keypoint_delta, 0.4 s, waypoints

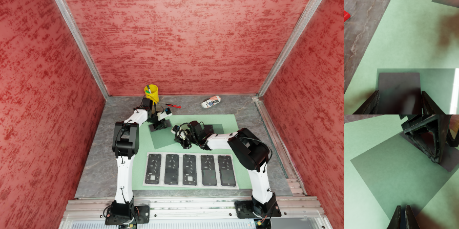R 12 865 471, -72 61 32, 39 -1 92, 4. L -62 864 590, 61 76 21, 32 1 -95, 58. Camera 883, -1 79 61, 100 2 0

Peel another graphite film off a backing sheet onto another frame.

R500505498505505502502506494 L499502499496502506500501495
